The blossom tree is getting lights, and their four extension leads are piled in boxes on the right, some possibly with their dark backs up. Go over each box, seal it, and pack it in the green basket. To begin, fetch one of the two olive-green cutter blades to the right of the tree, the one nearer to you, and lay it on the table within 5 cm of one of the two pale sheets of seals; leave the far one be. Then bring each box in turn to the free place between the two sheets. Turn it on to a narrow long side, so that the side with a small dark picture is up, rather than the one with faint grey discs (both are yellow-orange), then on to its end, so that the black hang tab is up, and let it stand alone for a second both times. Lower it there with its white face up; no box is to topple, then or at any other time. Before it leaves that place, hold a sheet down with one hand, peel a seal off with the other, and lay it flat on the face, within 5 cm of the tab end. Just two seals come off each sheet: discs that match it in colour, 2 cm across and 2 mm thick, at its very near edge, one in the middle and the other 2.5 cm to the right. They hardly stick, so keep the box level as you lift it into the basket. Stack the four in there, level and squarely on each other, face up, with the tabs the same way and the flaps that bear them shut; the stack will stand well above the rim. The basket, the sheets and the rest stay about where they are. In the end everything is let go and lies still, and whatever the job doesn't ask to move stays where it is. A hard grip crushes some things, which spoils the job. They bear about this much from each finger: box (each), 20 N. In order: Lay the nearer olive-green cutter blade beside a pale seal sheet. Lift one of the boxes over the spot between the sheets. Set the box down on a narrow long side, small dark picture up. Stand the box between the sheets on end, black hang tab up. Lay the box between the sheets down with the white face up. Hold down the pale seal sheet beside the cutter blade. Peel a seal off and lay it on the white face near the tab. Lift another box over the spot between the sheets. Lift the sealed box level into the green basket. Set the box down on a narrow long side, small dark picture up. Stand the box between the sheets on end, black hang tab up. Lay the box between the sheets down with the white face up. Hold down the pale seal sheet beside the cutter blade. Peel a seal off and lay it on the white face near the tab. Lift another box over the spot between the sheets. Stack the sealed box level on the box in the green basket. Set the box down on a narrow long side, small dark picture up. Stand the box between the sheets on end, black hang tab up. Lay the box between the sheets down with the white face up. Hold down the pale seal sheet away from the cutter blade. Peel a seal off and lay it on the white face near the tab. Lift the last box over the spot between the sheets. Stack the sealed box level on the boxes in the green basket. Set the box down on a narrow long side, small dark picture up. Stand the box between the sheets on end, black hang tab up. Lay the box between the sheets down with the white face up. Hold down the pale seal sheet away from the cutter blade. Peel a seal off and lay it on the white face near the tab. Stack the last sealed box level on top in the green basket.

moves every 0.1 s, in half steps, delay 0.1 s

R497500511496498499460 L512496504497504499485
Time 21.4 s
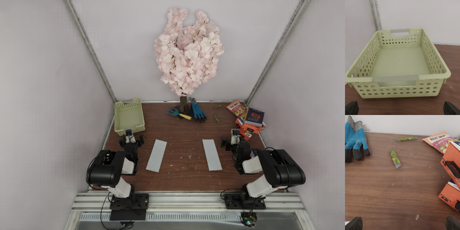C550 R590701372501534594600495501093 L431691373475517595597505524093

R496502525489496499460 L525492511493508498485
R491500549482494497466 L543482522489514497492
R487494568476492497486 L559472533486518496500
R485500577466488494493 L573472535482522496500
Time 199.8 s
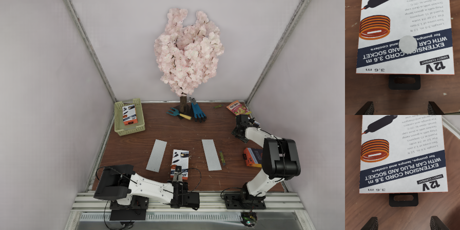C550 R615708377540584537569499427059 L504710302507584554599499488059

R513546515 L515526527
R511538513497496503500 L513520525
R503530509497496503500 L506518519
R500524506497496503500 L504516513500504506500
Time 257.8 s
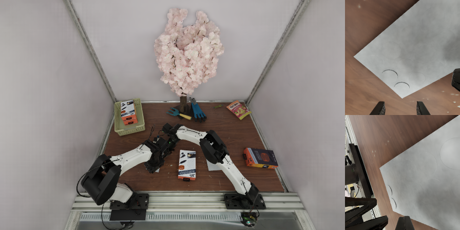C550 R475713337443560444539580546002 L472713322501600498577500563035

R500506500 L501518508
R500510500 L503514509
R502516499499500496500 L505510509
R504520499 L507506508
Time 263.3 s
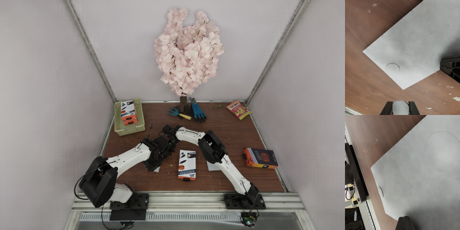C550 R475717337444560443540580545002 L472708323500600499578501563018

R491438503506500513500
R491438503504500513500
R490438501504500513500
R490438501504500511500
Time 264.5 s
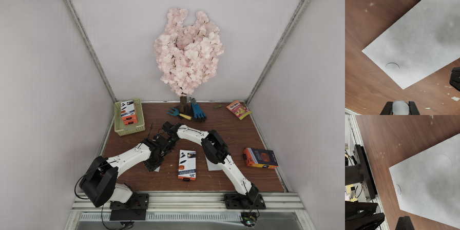C550 R474709337441559445536580548002 L472709323501600499578500563018

R500506500
R500506500
R500506500
R500506500
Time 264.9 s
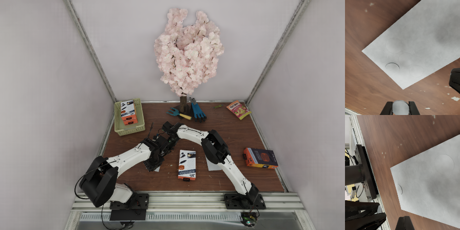C550 R474709337441559445535581548002 L472709323501600499578500563018

R501506502
R501506502
R500506500
R500506500
R500506500
R501506502
R500506500
R500506500
R506498504499502498500
R509490509499506496500
R518476515498512494500 L509490497500504500500
R527462523498516494500 L518480496500508500500
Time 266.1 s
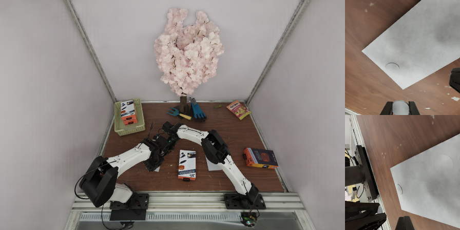C550 R474709337441559445537581546002 L472708323501600499578500563018

R537444534498524494500 L533462491500514500500
R540426544501528497500 L543452484499520503500
R544418551504534499500 L549450477497524503500
R545418553506536500500 L551454475496524506500
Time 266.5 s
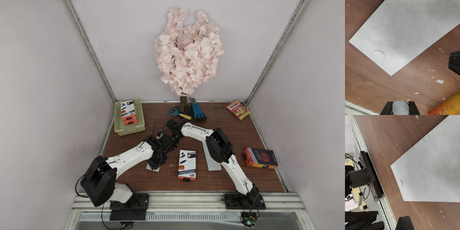C550 R480703342437559450544581539002 L479702324503600501583497556018

R547426554505538496500 L552468472494524506500
R547432554504538494500 L558480470494526506500
R551446551503538489500 L564494470494526506500
R553458546498540482500 L568500471496528506500
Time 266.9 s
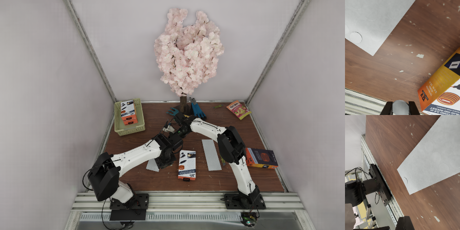C550 R487693349429560462551580531002 L490696321503600500590497543018

R558474540495540472500 L573502474497528505500
R562484534492540465500 L574502475499528503500
R570490527489540460500 L577502477499528503500
R578490525487540456500 L575504477499530503500
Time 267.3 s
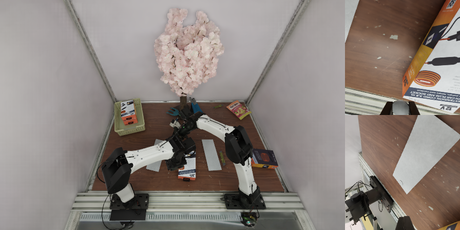C550 R494690356431567473565574517002 L504697318502600499596499529018

R582482523490542457500 L569510479499528504500
R583476523494542456500 L561516480499528504500
R587474520494542456500 L541522484499520504500
R589476519494542456500 L527526487499516504500
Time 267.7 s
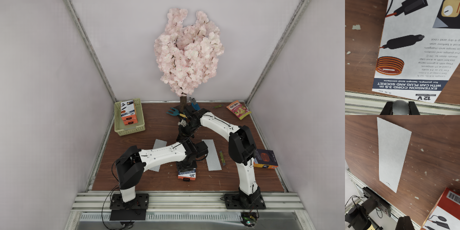C550 R505690359441578479580559498002 L516698315502600499599499515018

R594480515494544456500 L512522492499510503500
R599482512493544454500 L509516495500508500500
R602480508495544453500 L506508498
R603478506496544455500 L503506497
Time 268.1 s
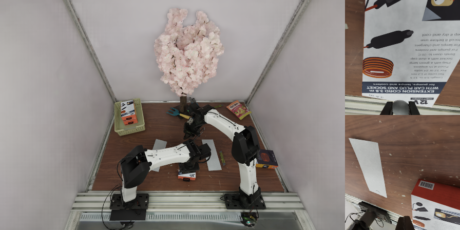C550 R516690362455588485588542479002 L518701315500600498599500511018

R606476503496544455500 L501506496
R609476499498544454500 L500506494
R611476497497544453500 L498506494
R608478494499542454500 L498506494
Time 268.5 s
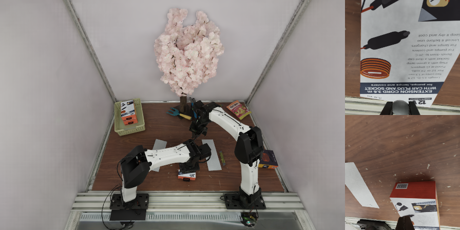C550 R529689363470595489588523459002 L519701315501600498599499511018

R584478493501530464500 L498506494
R577478491502528468500 L497506497
R572480489503524470500 L495506497
R570482489501524470500 L495506497
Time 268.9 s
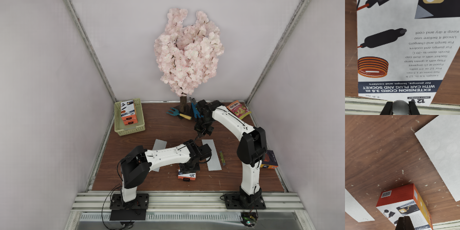C550 R539688363483598491584510446002 L519701314501600498600499509018

R568484488501520472500 L496504499
R553486489501516478500
R549486488502512480500
R546486487500512481500
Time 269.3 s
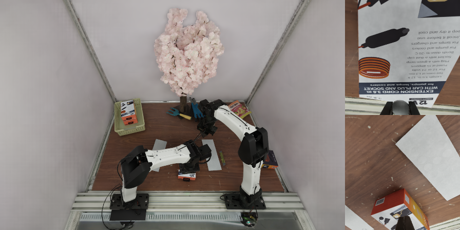C550 R545687363490599492579503439002 L519702314500600498600500509018

R547488484500512481500
R548490486500512481500
R548488486500510481500
R542488486501508483500
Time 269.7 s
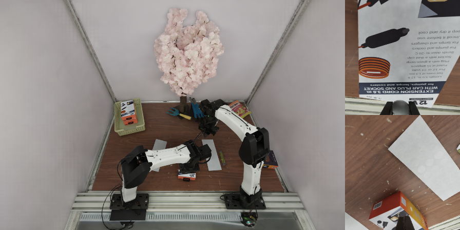C550 R548687363494599492576499435002 L519702314500600498600500509018

R539488485501506483500
R537488485501506485500
R533488485500506487500
R531488485500504487500
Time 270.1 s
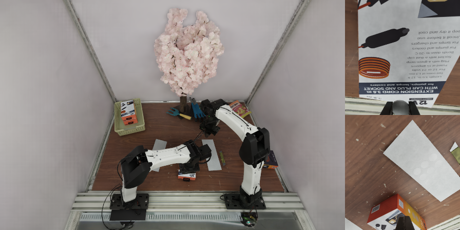C550 R550686363497600492575497434002 L519702314500600498600500509018

R529490486501504489500
R528490489501502489500
R528490489501502489500
R522490491501502491500
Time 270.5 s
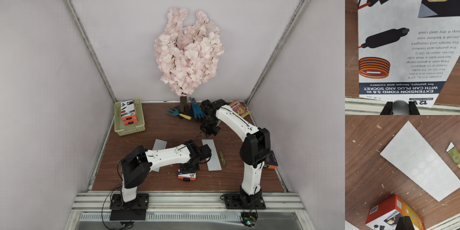C550 R551686362498600492574496433002 L519702314500600498600500509018

R516494492500502494500
R509498495
R504502499
hold
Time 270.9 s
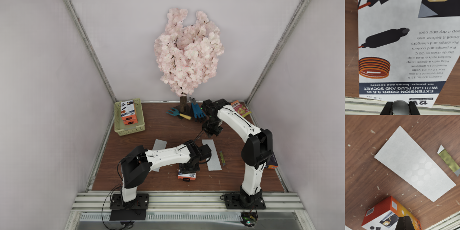C550 R554685361501600492573494432002 L519702314500600498600500509018

hold
hold
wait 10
R511506501501506496540 L500506500
R523510499501512491540 L500512500
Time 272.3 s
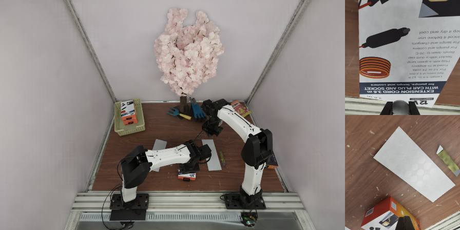C550 R554685361502600492573493432011 L519702314500600498600500509018

R546516499505522484539 L500520500
R561518501510530480519 L500526500
R576514500515538474510 L502526499
R581510503520540472500 L504522501
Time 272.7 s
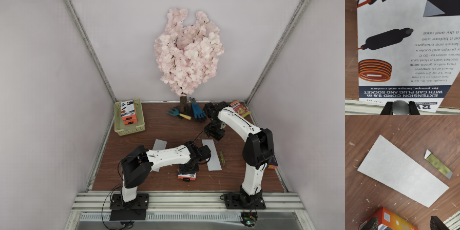C550 R561690359508599489565486425059 L518704314499600498600501509018

R583508502522542470500 L505514503
R584512499523542469500 L505510503
R585512497523542467500 L505506503
R585514495523542467500 L503506501
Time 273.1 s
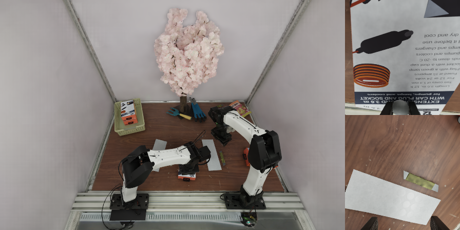C550 R573694356520597491546482413059 L518705314500600498600500509018

R584512493525542467500 L501506502500498500524
R585512489527542466500 L500506500500500500524
R584510485527540466500 L500506500500500500514
R583510483529538465500
